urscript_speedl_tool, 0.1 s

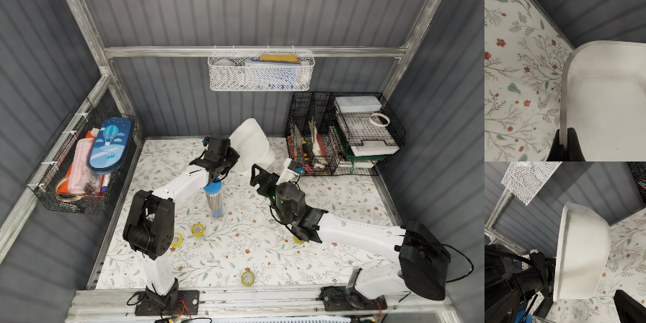R 74 632 471, -30 14 94, 72 68 13, 90. L -37 720 614, 33 60 73, 63 -71 30, 3. Camera 889, 0 77 63, 100 0 0

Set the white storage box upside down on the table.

speedl(in_tool([0.001, -0.009, -0.005, 0.00, 0.00, 0.00]), a=5) # right
rq_move(0) # right
speedl(in_tool([-0.006, -0.017, 0.010, 0.07, 0.01, 0.00]), a=5) # left
rq_move(255) # left
